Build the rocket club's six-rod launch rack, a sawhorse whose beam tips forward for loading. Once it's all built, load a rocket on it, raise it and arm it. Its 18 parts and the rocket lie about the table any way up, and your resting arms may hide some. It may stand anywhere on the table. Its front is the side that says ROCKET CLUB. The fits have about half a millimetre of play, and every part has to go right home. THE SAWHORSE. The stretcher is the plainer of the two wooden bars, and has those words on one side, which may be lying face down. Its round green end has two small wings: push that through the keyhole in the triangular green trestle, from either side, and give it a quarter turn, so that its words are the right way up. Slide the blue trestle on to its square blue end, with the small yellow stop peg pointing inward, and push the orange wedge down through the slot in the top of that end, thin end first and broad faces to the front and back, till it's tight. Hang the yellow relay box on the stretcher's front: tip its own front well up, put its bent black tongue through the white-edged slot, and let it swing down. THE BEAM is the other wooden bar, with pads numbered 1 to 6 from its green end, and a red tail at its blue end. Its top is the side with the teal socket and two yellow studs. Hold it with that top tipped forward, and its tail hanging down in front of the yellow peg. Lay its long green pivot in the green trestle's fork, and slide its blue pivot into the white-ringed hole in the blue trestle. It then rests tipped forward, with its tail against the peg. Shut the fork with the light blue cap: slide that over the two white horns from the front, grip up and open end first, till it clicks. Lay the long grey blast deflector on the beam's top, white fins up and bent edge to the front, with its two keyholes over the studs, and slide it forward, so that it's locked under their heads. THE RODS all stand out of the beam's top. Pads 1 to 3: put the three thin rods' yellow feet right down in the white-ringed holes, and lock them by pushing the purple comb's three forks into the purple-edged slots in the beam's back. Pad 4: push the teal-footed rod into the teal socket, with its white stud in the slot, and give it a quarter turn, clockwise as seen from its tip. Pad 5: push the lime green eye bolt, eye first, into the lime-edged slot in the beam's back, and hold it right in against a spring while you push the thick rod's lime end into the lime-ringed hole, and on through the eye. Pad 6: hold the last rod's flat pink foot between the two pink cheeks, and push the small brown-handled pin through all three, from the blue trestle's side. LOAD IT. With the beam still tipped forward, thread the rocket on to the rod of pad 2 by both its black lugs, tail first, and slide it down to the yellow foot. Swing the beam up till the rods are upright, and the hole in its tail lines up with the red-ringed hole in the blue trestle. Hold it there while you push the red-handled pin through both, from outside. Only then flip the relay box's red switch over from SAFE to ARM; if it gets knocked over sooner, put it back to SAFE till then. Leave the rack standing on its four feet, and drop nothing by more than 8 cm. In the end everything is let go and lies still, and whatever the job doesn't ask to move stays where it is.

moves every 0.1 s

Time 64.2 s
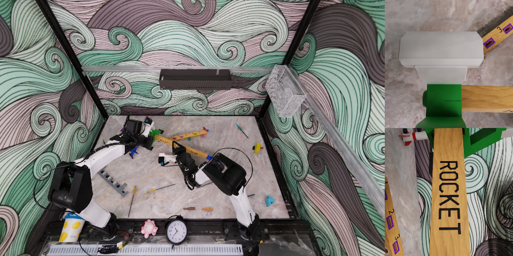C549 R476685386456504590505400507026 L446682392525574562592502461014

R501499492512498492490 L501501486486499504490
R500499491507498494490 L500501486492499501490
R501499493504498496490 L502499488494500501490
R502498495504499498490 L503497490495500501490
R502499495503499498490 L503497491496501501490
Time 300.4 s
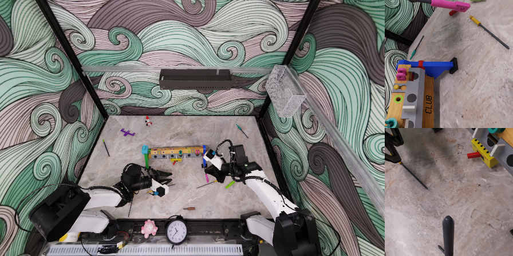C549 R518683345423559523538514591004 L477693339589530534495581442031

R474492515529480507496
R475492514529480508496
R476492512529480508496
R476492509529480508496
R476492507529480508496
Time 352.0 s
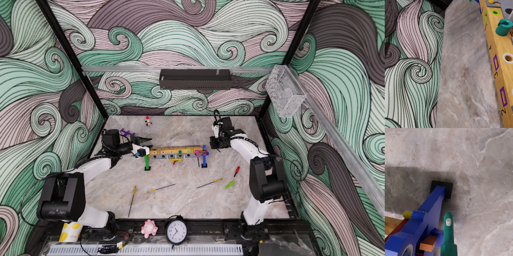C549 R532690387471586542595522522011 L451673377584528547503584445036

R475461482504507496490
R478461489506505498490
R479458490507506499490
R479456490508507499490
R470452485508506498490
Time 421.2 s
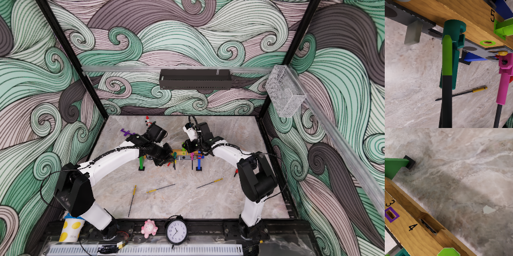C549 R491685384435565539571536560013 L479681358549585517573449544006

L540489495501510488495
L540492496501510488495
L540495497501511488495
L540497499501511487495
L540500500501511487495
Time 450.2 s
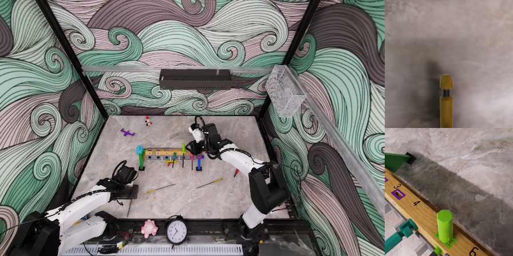C549 R499679378436564542572533561039 L427714330502596529600499498007

L517442512494498493494
L524442513489498491494
L527444510485498490494
L527446507483498489494
L528445507483497488494
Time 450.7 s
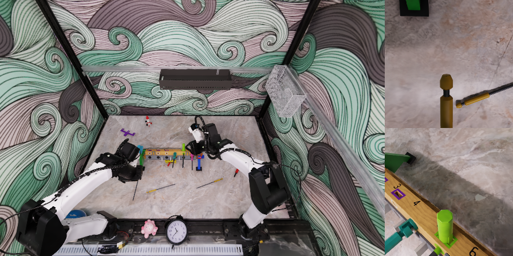C549 R499679378436564542572533561039 L437692340512597522599488499007

L529452507482497487494
L531460507481497487494
L532475508480496487494
L534485509479496486494
L524491504484496489494
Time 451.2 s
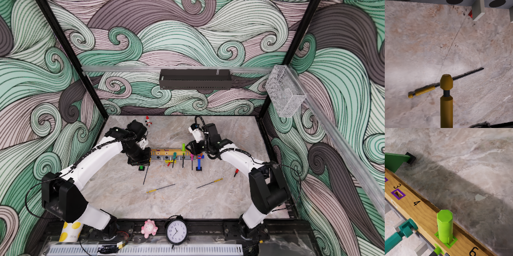C549 R499679378436564542572533561039 L451678351527596503596472507007

L525498506485496489494
L527503509485496488494
L528504512487496488494
L527507513487496488494
L525504511489496489494
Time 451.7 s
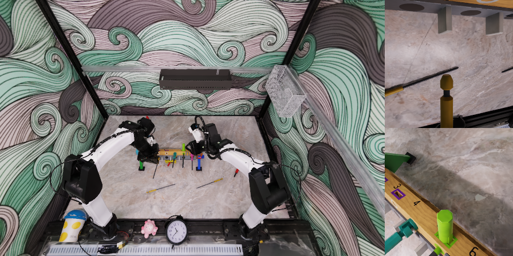C549 R499679378436564542572533561039 L460683355538592488592464516007

L524500513492496490494
L520500511493496491494
L517499509494497492494
L513496506496498493494
L509496506497499495494
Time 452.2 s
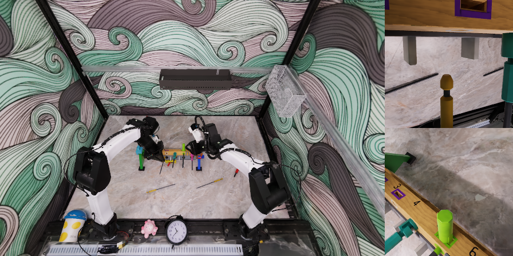C549 R499679378436564542572533561039 L466686359545588482589459522007

L506496506498499496494
L504497508499499497494
L503499508498499497494
L502499509499499497494
L502498508499499497494
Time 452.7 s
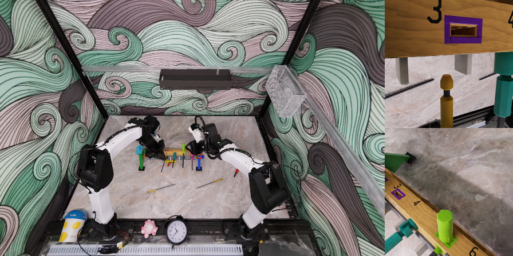C549 R499679378436564542572533561039 L467687362546587482588458524007

L501497505
L502495503
L502495502
L502495501
L502495501
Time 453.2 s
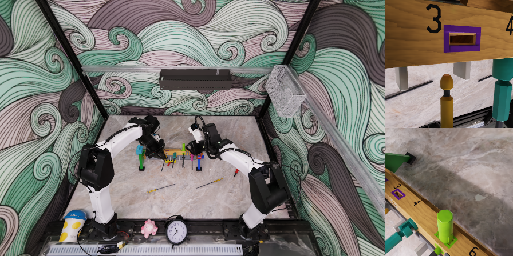C549 R499679378436564542572533561039 L468687363547586482587458524007

L501496501
L500497500
hold
L499500497
L499500497
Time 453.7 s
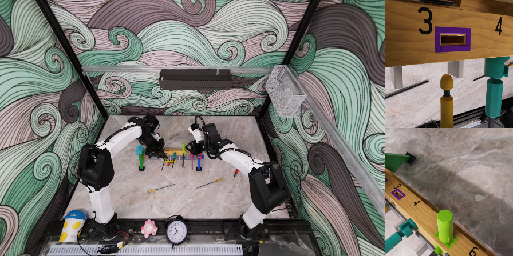C549 R499679378436564542572533561039 L468686364549586482586456524007

L499500498
hold
hold
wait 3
L500502502
L500503504
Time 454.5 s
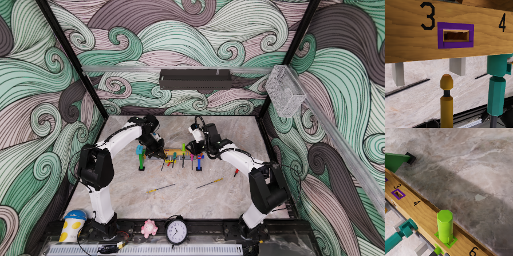C549 R499679378436564542572533561039 L468686363548586481587456524007

L500504506501499500494
L500504507
L500503506
L501502506
L501501505
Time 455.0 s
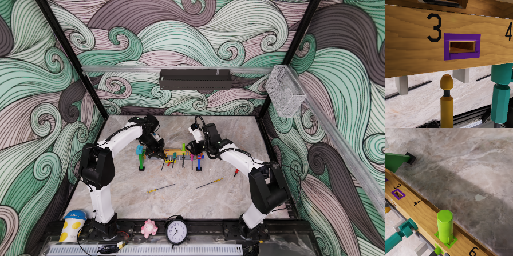C549 R499679378436564542572533561039 L467688364548586481587457525007

L501501505
L501500505
L501500505
L501500504
L500500503
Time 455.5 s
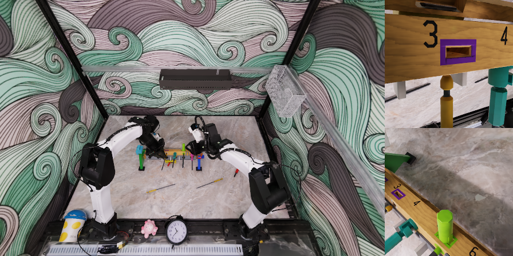C549 R499679378436564542572533561039 L468688365548586482587456525007

L500500502
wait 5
L499501500
L499501501
L499502501
L499502501
hold
L499502501
L499502502
L500503504
L500503504
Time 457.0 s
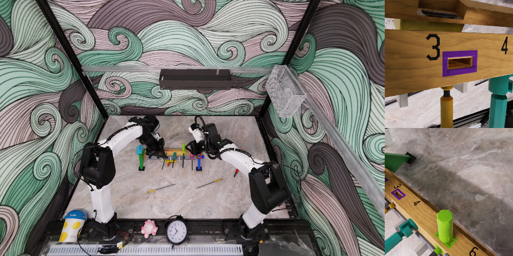C549 R499679378436564542572533561039 L467689366549586482586456525007

L500502503
hold
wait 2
L500502503
L500504506
L500504506
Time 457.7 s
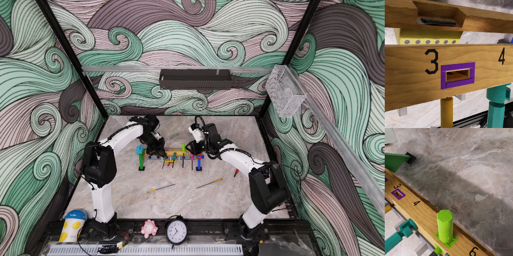C549 R499679378436564542572533561039 L468689368549586483586456525007

L499504505
L499504505
L499503504
L500503504
L500503504
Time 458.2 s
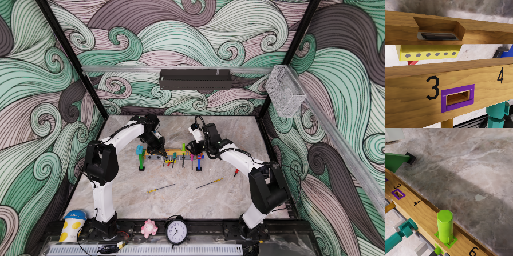C549 R499679378436564542572533561039 L468691370549586483586456526007

L500503503
L499502501
L499502501
L499502501
L499502501
L499502501
L500502501
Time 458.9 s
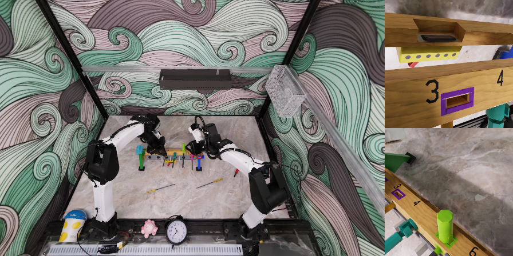C549 R499679378436564542572533561039 L468691370549586482586456525007

L500502502
L500502502
L500502501
hold
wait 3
L499502500500499500524
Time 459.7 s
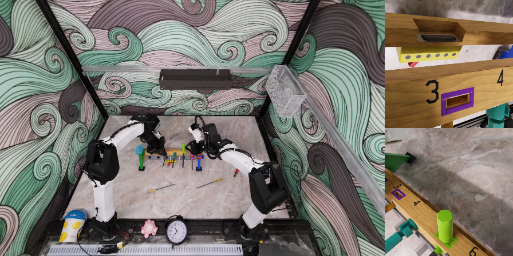C549 R499679378436564542572533561039 L467691370549585482586456525007

L499502500500499500524
L499501499499499500518
L500499495
L501497494
L501497494
L494485497
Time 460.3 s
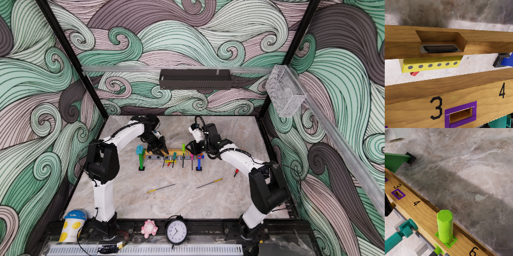C549 R499679378436564542572533561039 L467692372548586483586456525029

L487473500
L477463502501498499500
L470459503504496498500
L474468497503497499500
L473465494506495498500
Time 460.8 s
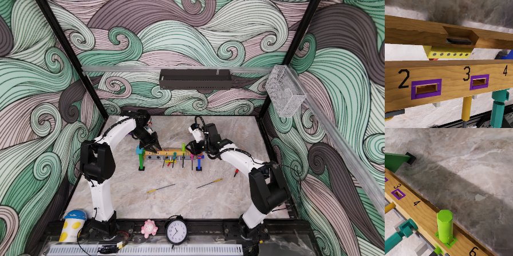C549 R499679378436564542572533561039 L457685374549586486585457531029

L470463492508494498500
L465463490509492498500
L473471493508494499500
L473475493508493499500
L471478493508492499500
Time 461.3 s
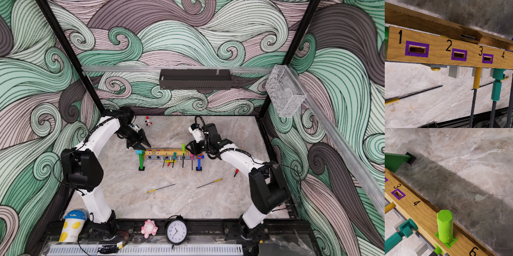C549 R499679378436564542572533561039 L446676372551586497580454538029

L466477493509491499500
L459476497512488499500
L458479497513488499500
L463484497512490499500
L464491498513491499500
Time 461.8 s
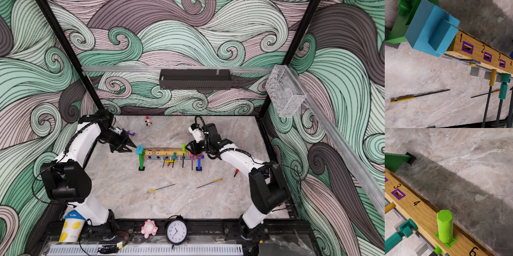C549 R499679378436564542572533561039 L428671367550586512571451550029

L464497499513491499500
L465499500513491499500
L465501502515491499500
L466503504516491499500
L465506504516491500500
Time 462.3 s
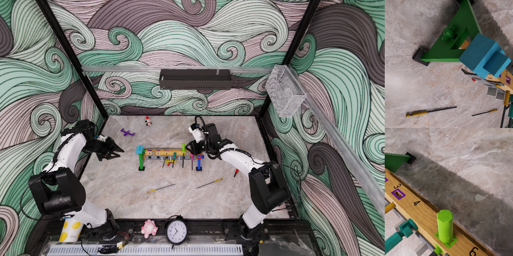C549 R499679378436564542572533561039 L412677364548584526561447559029

L476500507514495500500
L476500508515496501500
L473502507515495501500
L466507504515492501500
L473501506514494502500
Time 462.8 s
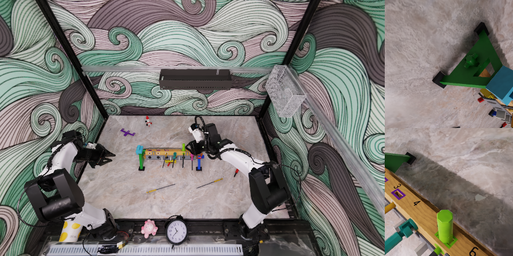C549 R499679378436564542572533561039 L399684362545581538551442563029

L487493509513499503500
L497486511512503503500
L501485509510504502500
L501487507508503502500
L501487507508503502500
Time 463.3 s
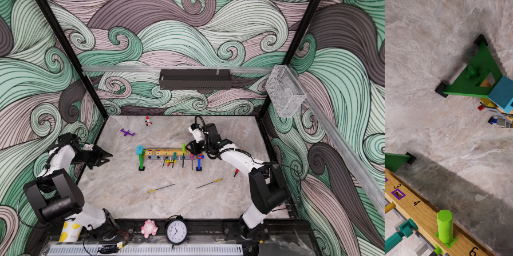C549 R499679378436564542572533561039 L397684363543579543551439561029

L501488506507502502500
L501491505505501501500
L500495503
L500499502
hold
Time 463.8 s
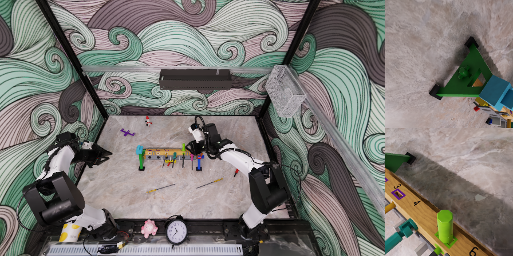C549 R499679378436564542572533561039 L397681364543578546553437557029

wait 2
R491489505503498500500
R482478509506496500500
R475468514509494500500
R478479510507494499500
R480485507506495497500
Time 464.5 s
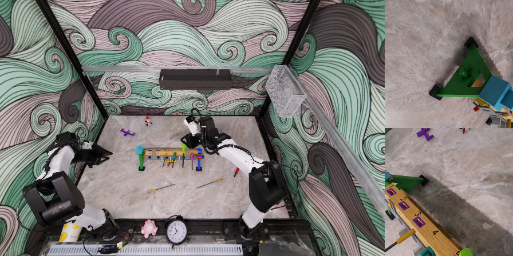C549 R492667383431557545568529567039 L397681364543577547553437557029

R480487506506495496500
R475479509508494496500
R481484507506495497500
R482483506506496497500
R481484505506496496500
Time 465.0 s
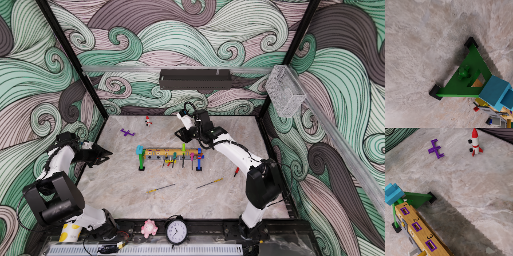C549 R485658385429553546564522574039 L397681364543577546553437557029

R475478506508495496500
R480486504507496497500
R482485503507496497500
R481485503507496497500
R475475503509495497500
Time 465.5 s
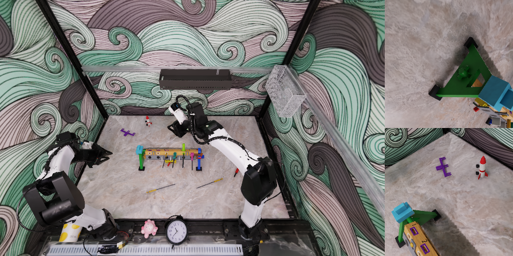C549 R477647387426549547559513579039 L397681364543577547553437557029

R480482502507496497500
R481483499507496497500
R481485499507496497500
R476479499509495497500
R481486499507496497500
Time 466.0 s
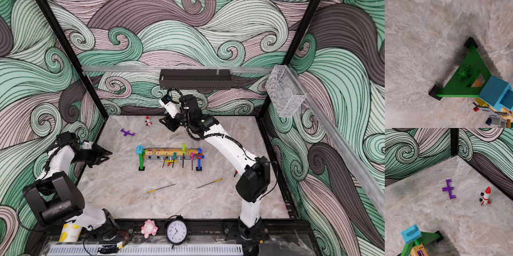C549 R468632386422540548553502585039 L397681364543577547553437557029

R482485497507497497500
R482484496507497497500
R477478495509496498500
R481486496507497498500
R482487493507497497500
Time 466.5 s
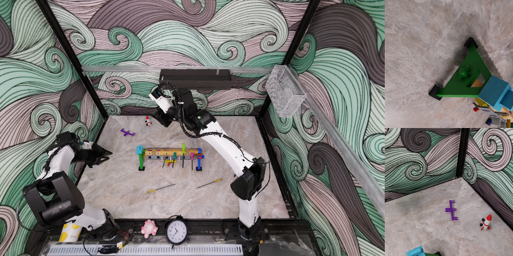C549 R461619382418533547547492588039 L397681364543577547553437557029

R482487491508497497500
R480485491509496497500
R477491487508495495500
R475498486508495493500
R474520486504495488500
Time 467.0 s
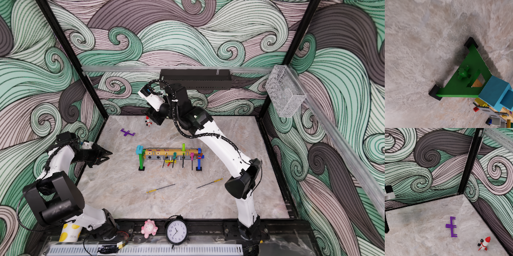C549 R453609376415528545541480589039 L397681364543577547553437557029

R473538487501495485500
R478553491497496482500
R482560494496497481500
R486560494495497482500
R489558492495497482500
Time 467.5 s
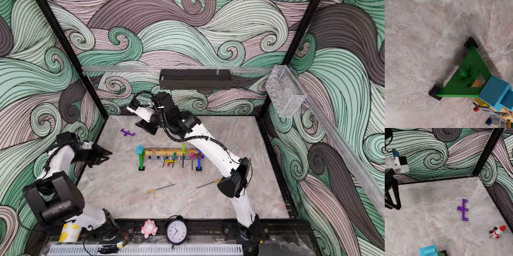C549 R446623371419544538530476592039 L397681364543577547553437557029

R489558489495496483500
R490562488495496482500
R492552492496497485500
R493554491495497484500
R495556489495496484500
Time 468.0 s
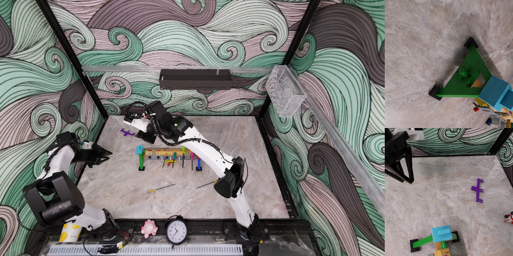C549 R443636367424556533523475594039 L397681364543577547553437557029

R495560485495495482500
R496550488496496485500
R497552487496496484500
R499555485495495483500
R500560482495494481500
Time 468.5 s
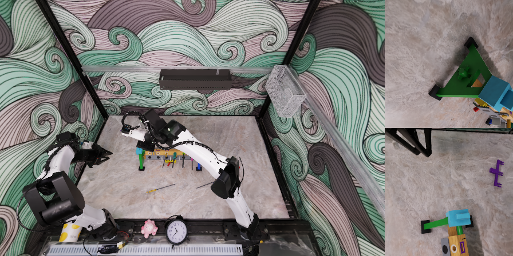C549 R442650362432569526512476596039 L397681364543577547553437557029

R502565479494493480495
R504567477494493479495
R506563477494493479500
R508560476495493479500
R510560475495492479500
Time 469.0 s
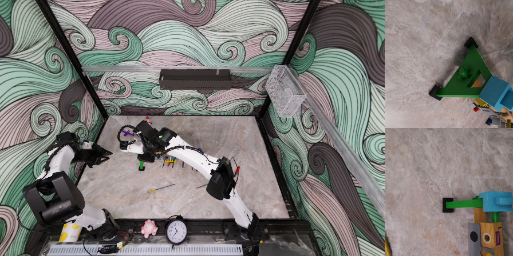C549 R442666354445582516499480598035 L397681364543578546553437557029

R512557476495492480500
R514557475494492479500
R516557474494491478500
R517553475494492479500
R520553472494491478500
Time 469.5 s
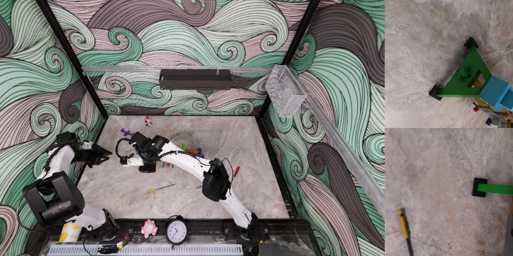C549 R444680346460591508486486598035 L397681364543578546553437557029

R522550473495491479500
R522547474495492480500
R519539480496494483500
R518535483496494485500
R518532485496495486500
